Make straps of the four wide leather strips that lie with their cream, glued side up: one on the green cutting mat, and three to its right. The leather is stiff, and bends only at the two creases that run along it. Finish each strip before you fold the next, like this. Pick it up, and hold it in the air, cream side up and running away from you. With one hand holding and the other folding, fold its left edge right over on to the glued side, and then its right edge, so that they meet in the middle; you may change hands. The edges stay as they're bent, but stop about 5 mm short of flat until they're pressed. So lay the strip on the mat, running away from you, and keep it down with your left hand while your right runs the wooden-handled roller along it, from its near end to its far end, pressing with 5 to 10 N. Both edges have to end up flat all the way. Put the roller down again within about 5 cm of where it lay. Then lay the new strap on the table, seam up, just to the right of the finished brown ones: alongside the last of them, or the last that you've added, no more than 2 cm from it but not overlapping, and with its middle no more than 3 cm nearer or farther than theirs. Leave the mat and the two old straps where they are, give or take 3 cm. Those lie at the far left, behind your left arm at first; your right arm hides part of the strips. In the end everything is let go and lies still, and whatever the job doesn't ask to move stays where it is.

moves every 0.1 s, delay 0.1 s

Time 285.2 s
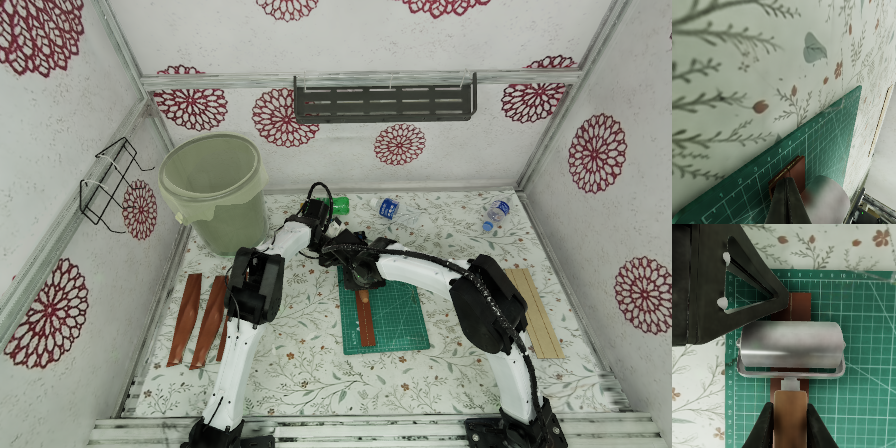C550 R516707376497593538600500508023 L512714396572570503570429497000

R504502500496499499490 L500511493497501502500
R504503499497499499490 L500511493497501502500
R504503499 L500511493497501502500
R503503499 L500511493497501502500
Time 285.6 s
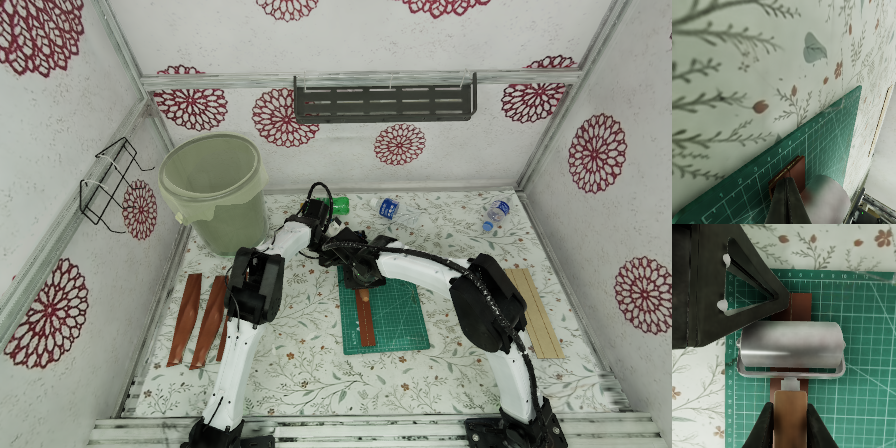C550 R516707377497593536600500509023 L512714396572570503570429497000

R502503499 L500511493497501502500
R502503499 L500511493497501502500
R503491495 L500511493497501502500
R503480492 L500511493497501502500
R511470480499499500490 L501494496497501502500
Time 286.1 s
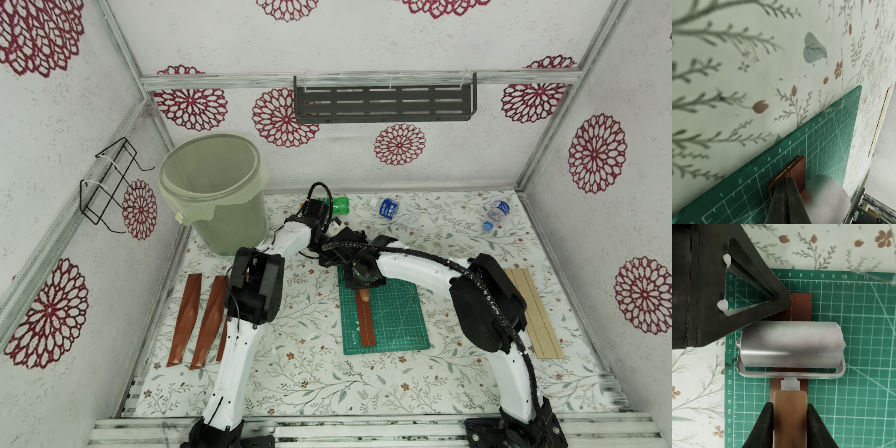C550 R516707377497593536600500510023 L511714396572570503570429497000

R518461470500497501490 L501476499497501502500
R521461465504490503490 L501477500497501501500
R518460468508483506490 L505480502
R509462477513478510490 L508487502501502496500
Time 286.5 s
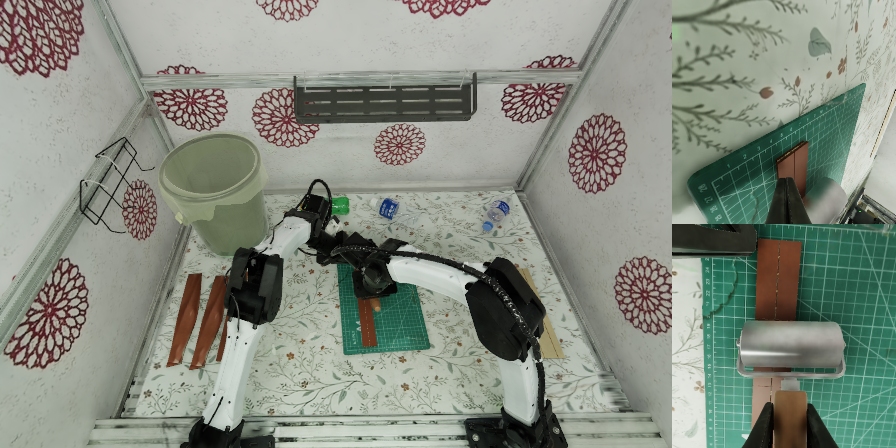C550 R525706363497597525599498517023 L509711395567574500574433501000

R498461486517475514490 L509490502501502495500
R491461491520473517490 L510489505503502494500
R487460494521472518490 L510489505503502494500
R485460495522472519490 L509492504503502495500
